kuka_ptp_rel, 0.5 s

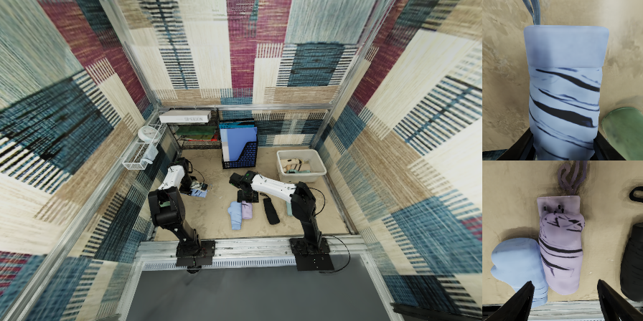R joints 56 118 99 -71 0 58, 225 20 84, -1 -1 -100, -3 -100 1, 71. L joints 11 97 75 -66 0 112, 301 365 93, -1 0 -100, -98 18 1, 48. Camera -112 59 889, 63 -1 -78, -2 -100 -1

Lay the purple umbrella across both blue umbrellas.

R: PTP_REL {A1 -0.04, A2 1.44, A3 -4.94, A4 6.39, A5 0.00, A6 -0.03}
R: GRIP(71.5)
L: GRIP(33.6)
